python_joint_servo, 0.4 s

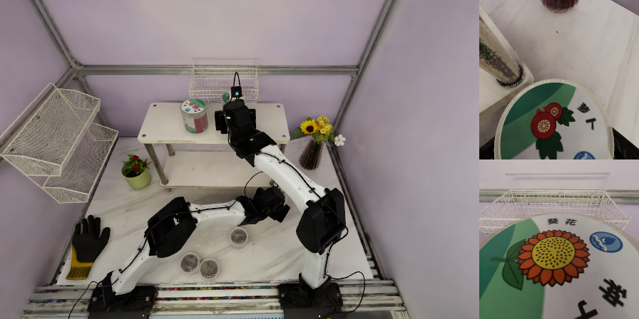R joints 34 105 104 -16 27 8, 498 -59 372, 96 9 -27, 9 -100 -1, 83. L joints -63 136 102 -10 -18 -15, 324 -223 64, 58 -47 -66, -64 -77 -1, 92. Camera -133 -60 885, 64 -2 -77, -2 -100 1
right.servo_j([0.593, 1.834, 1.807, -0.278, 0.479, 0.147])
right.gripper.move(0.083)
left.servo_j([-1.103, 2.381, 1.788, -0.175, -0.314, -0.265])
left.gripper.move(0.092)

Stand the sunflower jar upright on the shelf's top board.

right.servo_j([0.593, 1.828, 1.805, -0.295, 0.476, 0.145])
right.gripper.move(0.079)
left.servo_j([-1.093, 2.386, 1.784, -0.164, -0.297, -0.251])
left.gripper.move(0.093)
